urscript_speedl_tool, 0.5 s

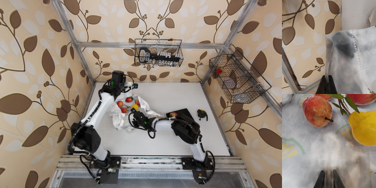R -51 874 435, -47 68 56, 76 0 65, 12. L -132 594 585, 2 55 84, -10 83 -54, 2. Camera 890, 0 78 62, 100 0 0

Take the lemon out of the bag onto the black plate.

speedl(in_tool([0.000, 0.000, 0.001, 0.00, 0.00, 0.01]), a=5) # right
rq_move(221) # right
speedl(in_tool([-0.001, 0.000, 0.000, 0.00, 0.00, 0.00]), a=5) # left
rq_move(255) # left
